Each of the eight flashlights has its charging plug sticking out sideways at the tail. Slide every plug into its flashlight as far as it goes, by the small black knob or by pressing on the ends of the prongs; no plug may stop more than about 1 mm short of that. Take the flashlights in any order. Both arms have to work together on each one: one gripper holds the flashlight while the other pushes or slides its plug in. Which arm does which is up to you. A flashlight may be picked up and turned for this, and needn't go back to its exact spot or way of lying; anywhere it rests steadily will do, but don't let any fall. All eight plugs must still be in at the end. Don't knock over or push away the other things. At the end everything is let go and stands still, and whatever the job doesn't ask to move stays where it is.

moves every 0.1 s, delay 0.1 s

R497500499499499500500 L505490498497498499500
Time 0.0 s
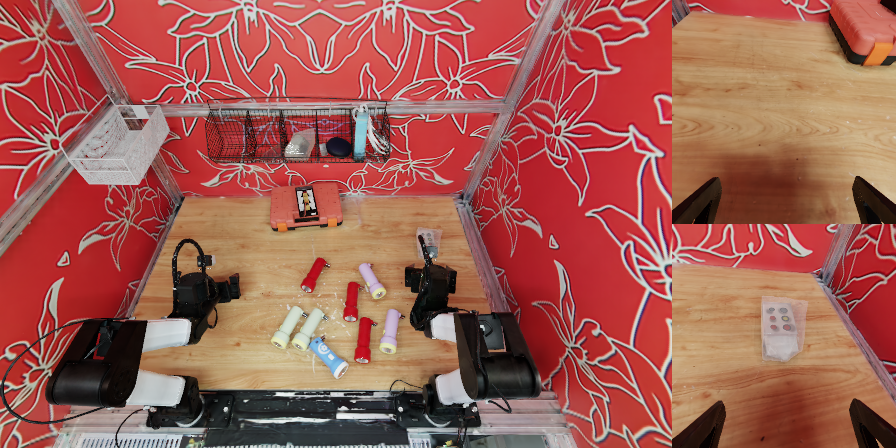C550 R570702376527542587596482478094 L409709373498552586600494505094

R493500498497498501500 L511480496493496497500
R487500497494495501500 L521475494488491494500
R481497497493493502500 L526475494485486492500
R477495498493492502467 L526494486478482491500
R475495498492491502467 L522509478473480492500
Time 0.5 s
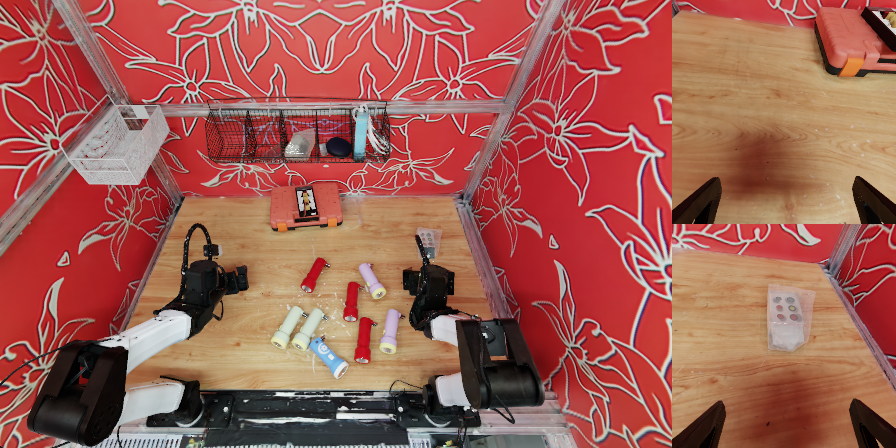C550 R568703374525547585596481481094 L418700374500556583599490507094

R475498497490491503482 L519513476471478492500
R476499496490492503500 L519512476471478492500
R476499495490492503500 L520508477473477492500
R475500494490492503500 L521506476474478493500
R475499494490492504500 L521505475474478493500
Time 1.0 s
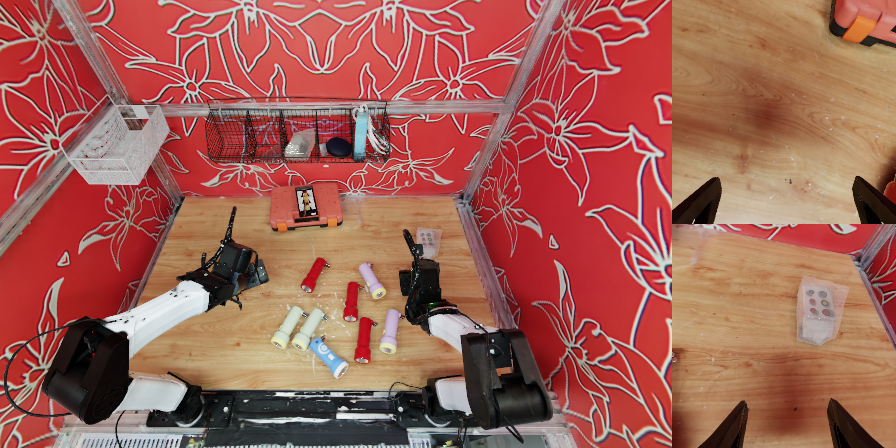C550 R558703373515557581598481496061 L433700369495580559594483530094

R475497495490492504500 L522504475474478493500
R476496495490493504500 L523504474474479493500
R475496495490493504500 L526503473473480492500
R475497494490492504500 L527502472473481492500
R476498493490492504500 L527501472473481492500
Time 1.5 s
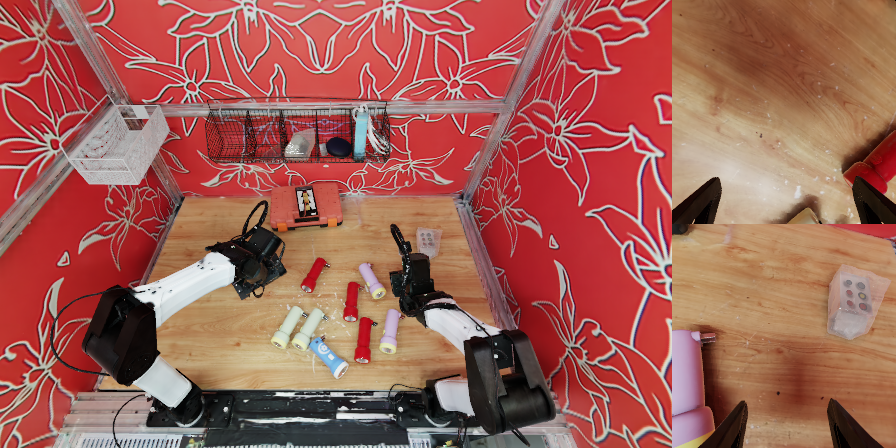C550 R550703371505568573598484508061 L446700365495594533583486554094

R476499493489492504500 L528501471472481492500
R475499493489493504500 L529500470472481493500
R474500493489493504500 L529500470472482493500
R475502492488492503500 L529499469471482493500
R476503491488492503500 L529498470471482493500
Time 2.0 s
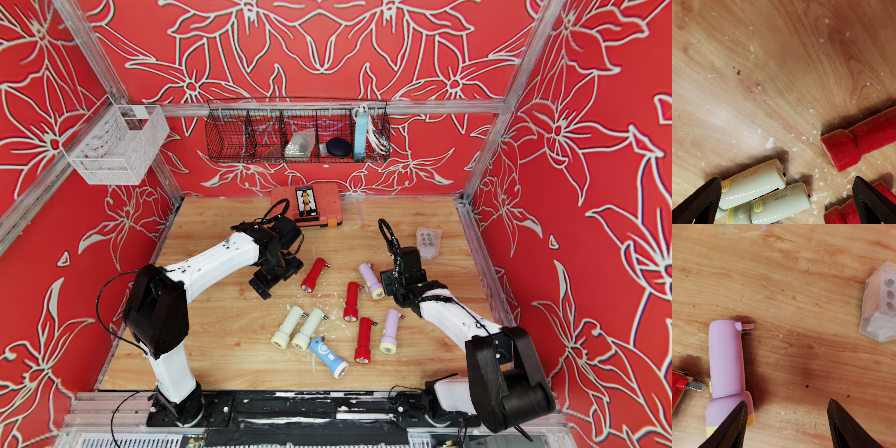C550 R541702370496575566597488520061 L460700360504600506570493571094

R476502492488493503500 L529497470471483493500
R482501493491495503500 L519497473477487496500
R483501494491495503500 L517496474479488497500
R485501494492496503500 L515496476480489498500
R484500495492496502500 L517496479481489497500
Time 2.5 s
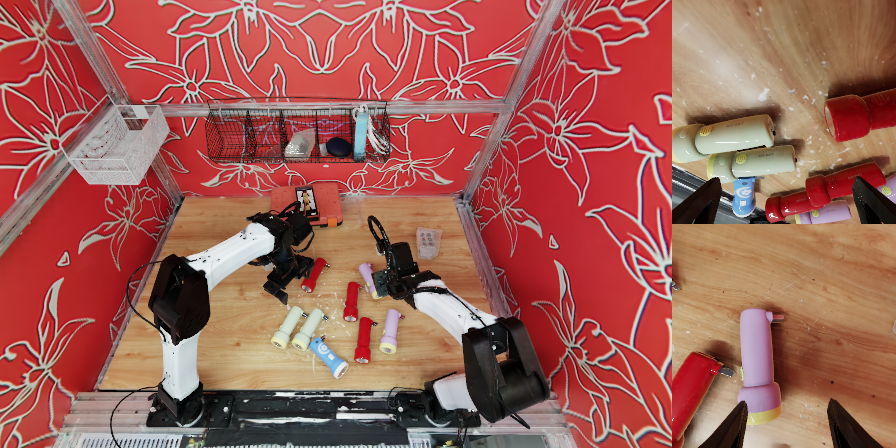C550 R535703368489582556595493529061 L470700355514598484557505582094

R486499496494496502500 L512497480483491499500
R488499496495497502500 L509497481484492500500
R490499497495498502500 L508496483486493500500
R489499497495498502500 L508497484487494500500
R489498498496498502500 L507498483487495501500
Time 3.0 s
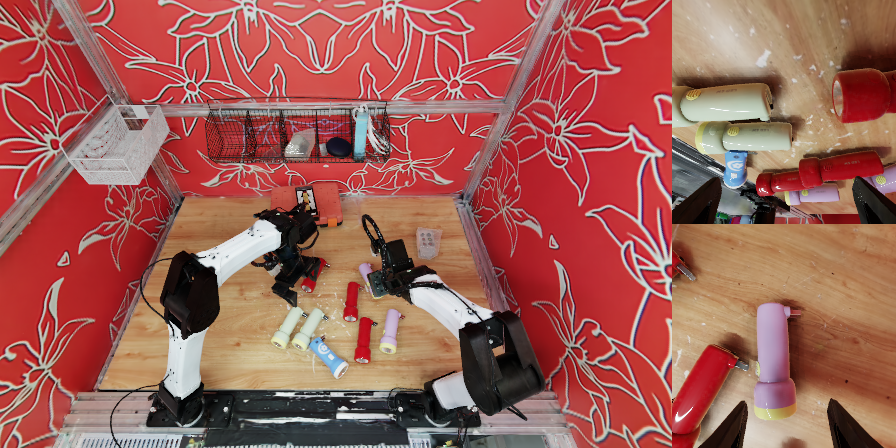C550 R531703366486585551594495533061 L476700353522594474551512585094

R490498498496498502500 L507498484487495501500
R491498498497498502500 L505497485488495501500
R492498499497498502500 L502497486489496502500
R492498499497498502500 L501497486490496502500
R493498500498499502500 L500498487491497502500
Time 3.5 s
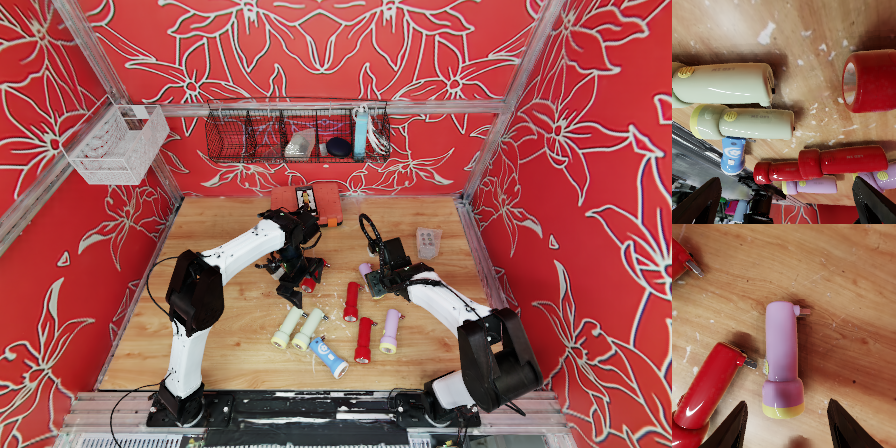C550 R529703366485587548594497535061 L479699352526591469548516586094

R493498500 L499499488492498503500
R494498500 L498499488492498503500
R495498500 L497499489493498504500
R496498500 L497499489493498504500
R498499500 L497499489493499504500
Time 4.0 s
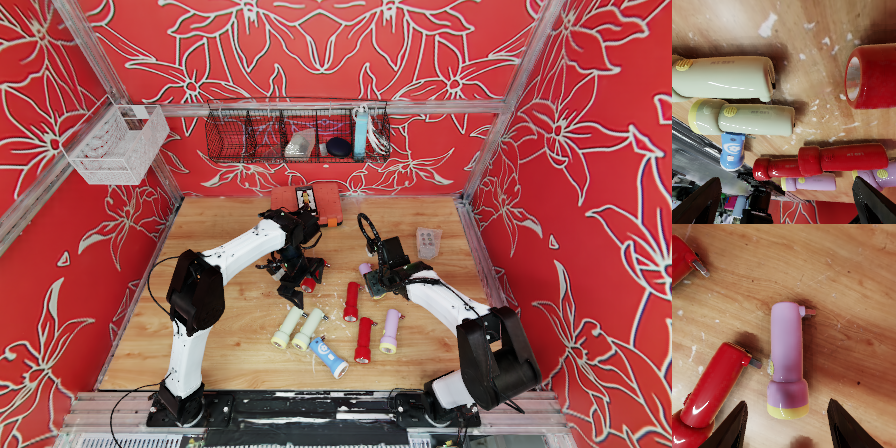C550 R528703366484587547593498536061 L480699351527591467547517587094

L497499490494499503500
L497499492495499502500
L497499495497499502500
L498499497
hold
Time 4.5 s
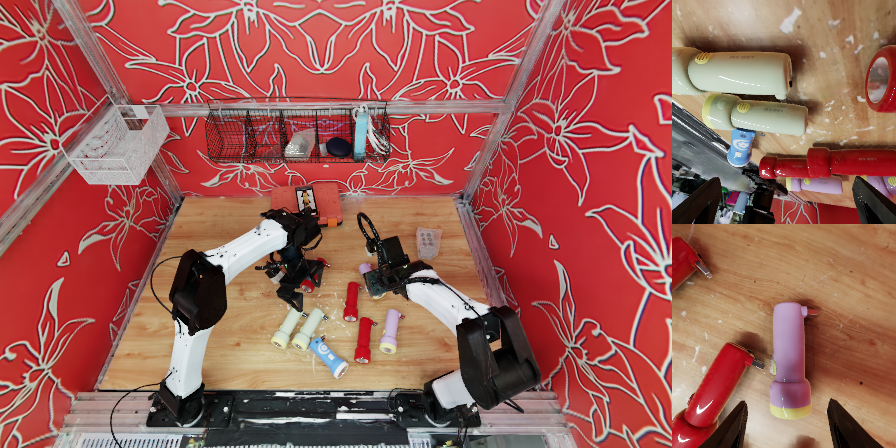C550 R528703366483587546593499536061 L479699349524589462545524586094

hold
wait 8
R503510499
R506522496500499500500
R505536496
R504548495
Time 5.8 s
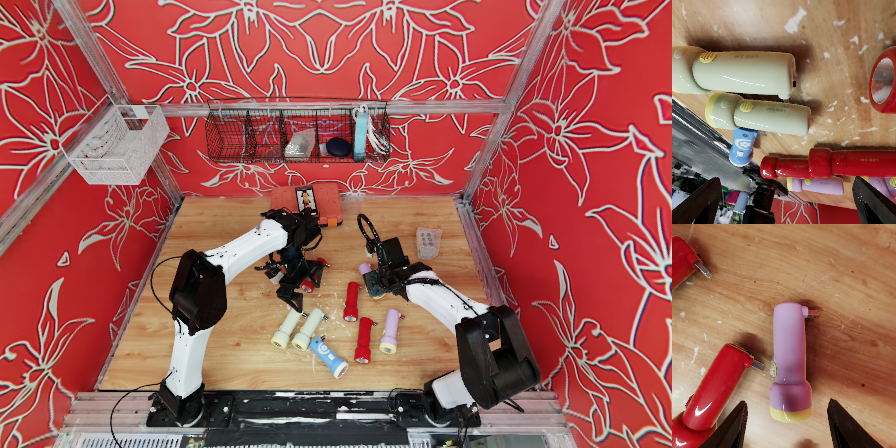C550 R528705365483587546593499536061 L479699348524589462545524586094

R503541500
R502528504
R501515507505500501500
R501507507505500501500
R503506504
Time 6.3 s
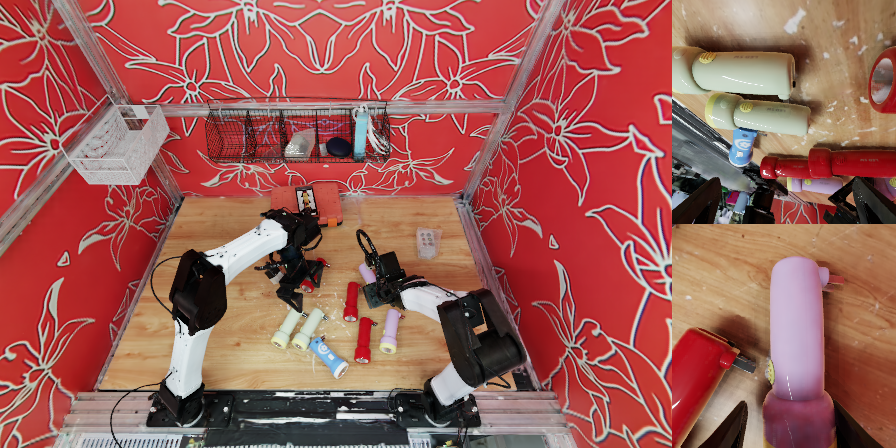C550 R528719364483588544593500537061 L479699348524589462545524586094

R504505500
R505505498
R505506497500500499468
R505506496499500499468
R505505497499500499483
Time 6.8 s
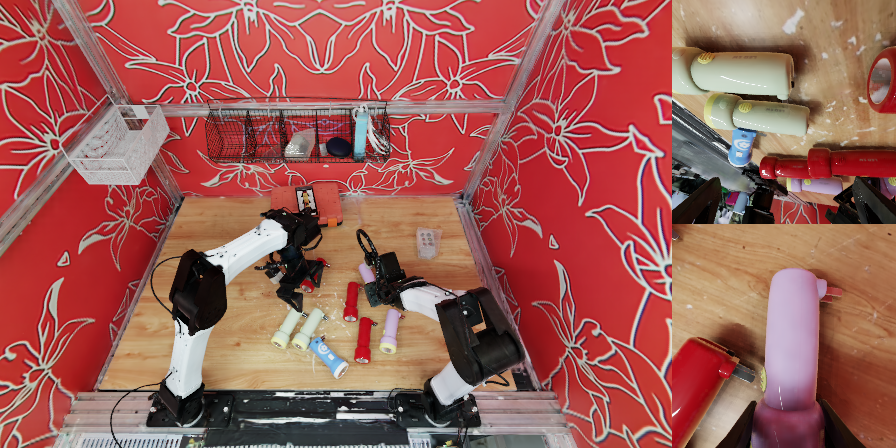C550 R527719365482587547593499537046 L479699348524590462545524586094

R505505497499500499484
R504505496499500499484
R504505495
R503493495
R503481495497501499490
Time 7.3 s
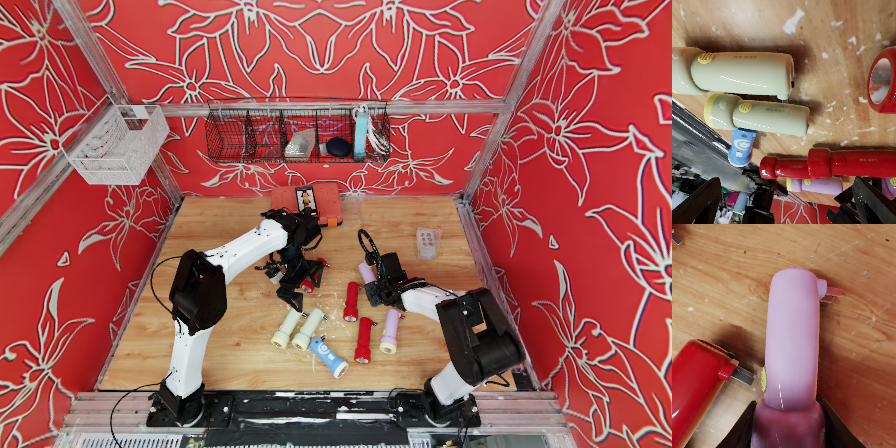C550 R527718366481586548593500538046 L479699348524590462545524586094

R502467493497499499490
R499452495
R496448500502498500490
R488453492503491501490
R481463479501483500490
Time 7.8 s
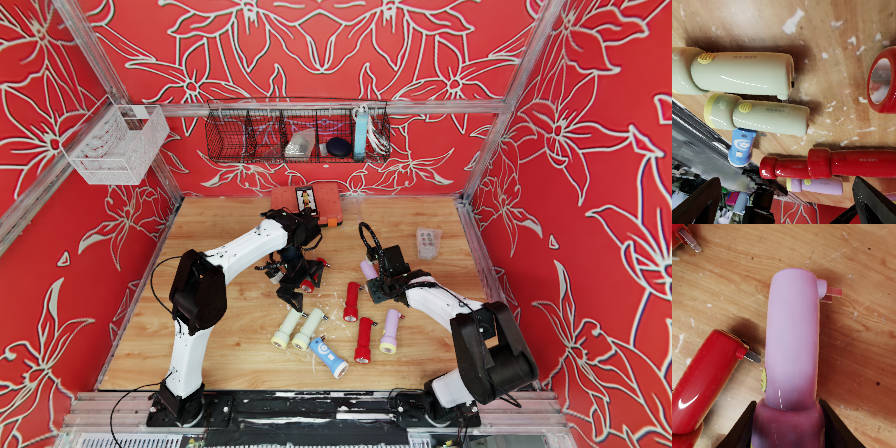C550 R529709363482587545592500539046 L479699348524590462545524586094

R474473467500476500490
R467475463501472501490
R465479463502471502490
R466484462501471502490
R476490472500479502490
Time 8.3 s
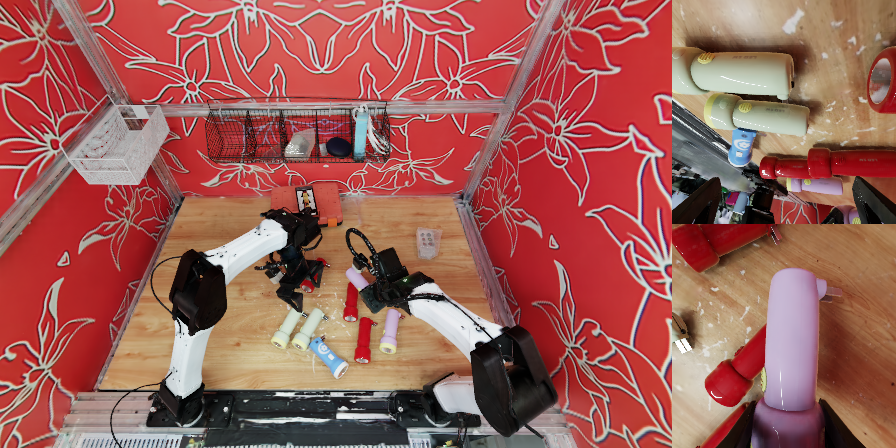C550 R520702352471588538578498563046 L479699348524590462545524586094

R479493474500480502490 L501500500
R481494476501482502490
R479493475501482503490 L502500500
R481491481501485503490
R483490485502488503490 L504501500
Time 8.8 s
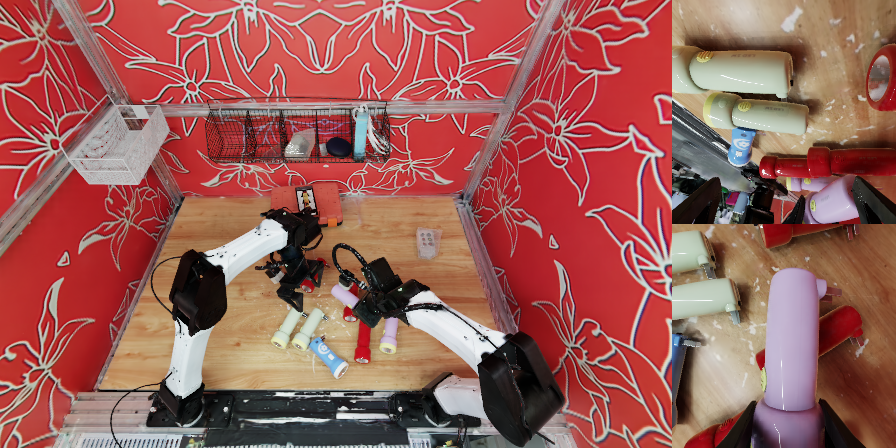C550 R513703343464589529561499579046 L479699348524590463545524586094

R485490487502489503490 L506502500
R486491487501490504490 L508502500
R487491488501491504490 L507503499
R487491488501492504490 L506503499
R487491488501491504490 L505502499
